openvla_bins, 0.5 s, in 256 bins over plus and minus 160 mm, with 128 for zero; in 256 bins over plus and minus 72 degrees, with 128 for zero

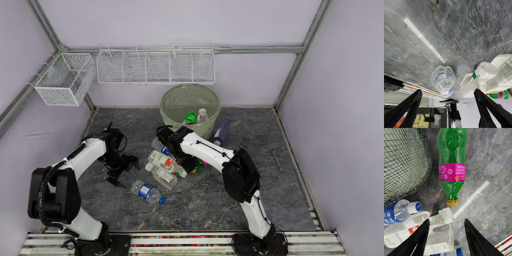R -16 160 881, 15 48 87, 62 63 -46, 64. L -265 213 850, 33 69 65, 51 -71 50, 89. Camera 885, 0 -62 -78

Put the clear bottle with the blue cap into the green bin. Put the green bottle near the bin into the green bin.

128 128 128 127 128 128 174 128 128 128 128 128 128 248
